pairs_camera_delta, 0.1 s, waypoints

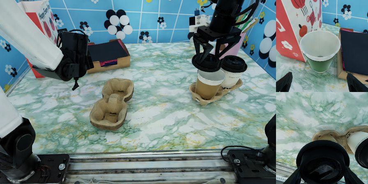R 220 -109 504, -2 70 71, 92 -27 30, 69. L -261 -120 641, -43 -27 86, 88 -32 35, 90. Camera 427, -1 -75 -66

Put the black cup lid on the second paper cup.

R: position x=+14 y=+1 z=-6 rotation rx=+2.3 ry=-0.1 rz=+1.1 grip=-6 | L: position x=+0 y=+0 z=+0 rotation rx=-0.3 ry=+0.2 rz=+0.0 grip=-1
